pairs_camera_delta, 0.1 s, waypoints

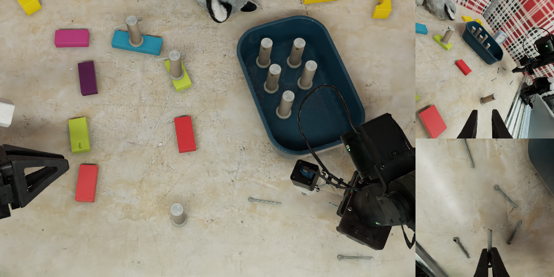R 214 110 796, -9 22 97, 43 -87 24, 3. L -205 35 722, 87 -23 43, 49 32 -81, 15. Camera 853, 0 -36 -93

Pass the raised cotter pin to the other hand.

R: position x=-80 y=-36 z=-39 rotation rx=+21.5 ry=-11.9 rz=-27.4 grip=-3 | L: position x=+5 y=-9 z=+4 rotation rx=-0.1 ry=+0.0 rz=+0.1 grip=-1
